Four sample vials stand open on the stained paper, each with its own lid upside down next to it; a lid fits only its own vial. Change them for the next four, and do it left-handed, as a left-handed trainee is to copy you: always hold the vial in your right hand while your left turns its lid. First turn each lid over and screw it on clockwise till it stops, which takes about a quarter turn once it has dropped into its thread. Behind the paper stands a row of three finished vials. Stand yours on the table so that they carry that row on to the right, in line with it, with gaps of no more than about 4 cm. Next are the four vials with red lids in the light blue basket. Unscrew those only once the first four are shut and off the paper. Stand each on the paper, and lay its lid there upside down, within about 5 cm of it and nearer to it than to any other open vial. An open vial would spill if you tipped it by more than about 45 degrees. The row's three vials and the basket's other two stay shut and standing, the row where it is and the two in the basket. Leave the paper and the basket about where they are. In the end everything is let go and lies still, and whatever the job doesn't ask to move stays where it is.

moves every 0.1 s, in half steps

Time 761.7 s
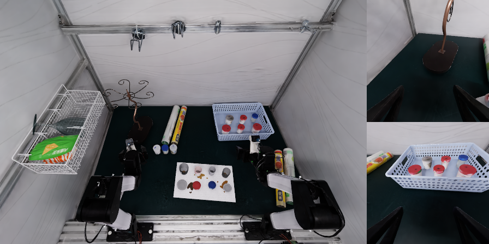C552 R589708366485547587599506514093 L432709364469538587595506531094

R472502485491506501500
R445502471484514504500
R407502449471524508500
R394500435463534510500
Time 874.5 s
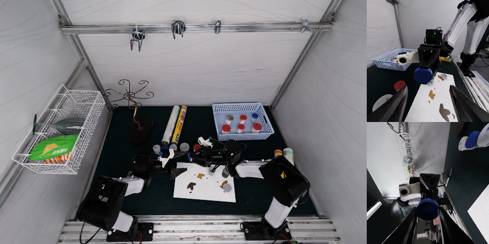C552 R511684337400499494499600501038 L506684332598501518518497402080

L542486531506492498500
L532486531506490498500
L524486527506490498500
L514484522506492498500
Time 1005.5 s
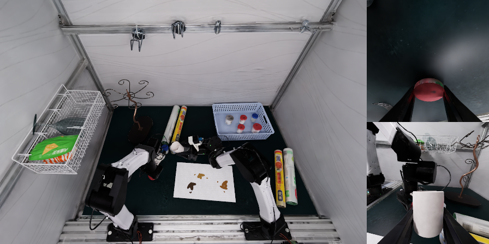C552 R495692354401492493494492600046 L463726333500600500586500449052

hold
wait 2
L502502499
L502506499
L502504499499500498529
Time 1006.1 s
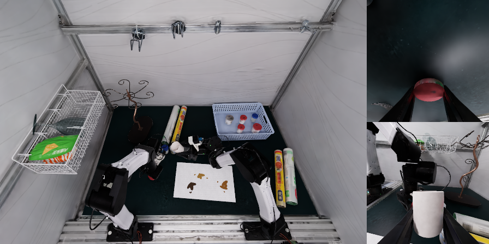C552 R495692354401492493494492600046 L462726333500600501586500449057

L501504502499500498529
L501502502499500498518
hold
hold
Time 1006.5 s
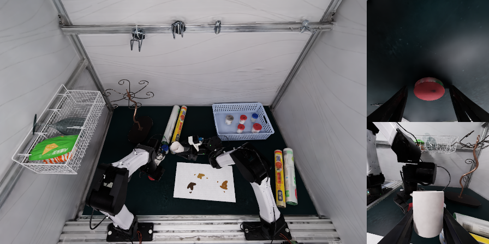C552 R495692354401492493494492600046 L462727333500600500586500449080

hold
L503472500502500496500
L503446500503500493500
L504392502511498475500
L507342507523496454500
L509314506529496437507
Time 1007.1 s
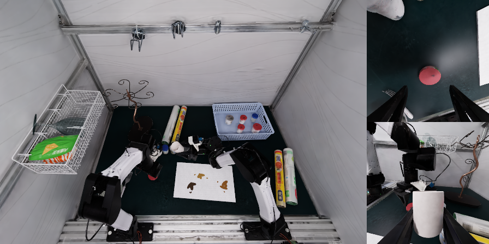C552 R495692354401492493494492600046 L461712334511599507588494453081

L518310497528500433507
L536336496521506436507
L552356497516510440500
L574382511513510449500
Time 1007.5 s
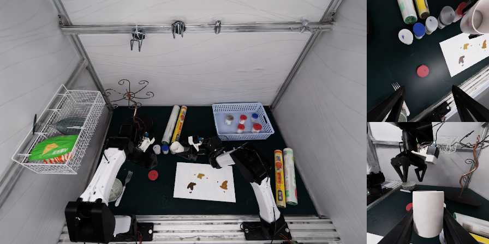C552 R495692354401492493494492600046 L463689336537591520585476453089

L585396525513508456500
L601420545509504469500
L615442560505502477500
L616462569503500483500
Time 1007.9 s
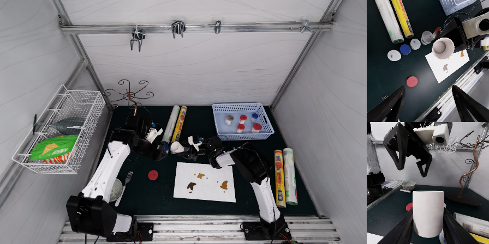C552 R495692354401492493494492600046 L477679343549585521579467449089

L607470573503496488500
L579482559506494491500
L558494547508494494500
L537508530508494494500
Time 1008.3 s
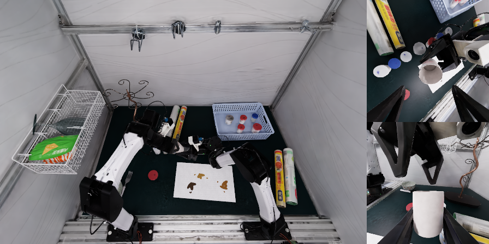C552 R495692354401492493494492600046 L490680350551584519579464450089

L530514525509496496500
L528522519509496496500
L527528517508498497500
L524522517508498497500
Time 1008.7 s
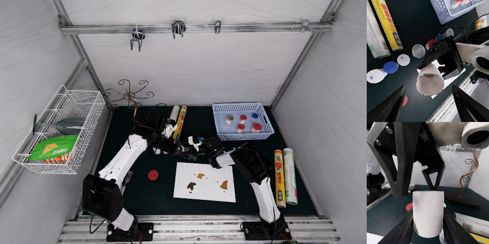C552 R495692354401492493494492600046 L493685351551583521579464451089

L520512518508498497500
L515502514508500497500
L511496512508500497500
L509496509506500498500
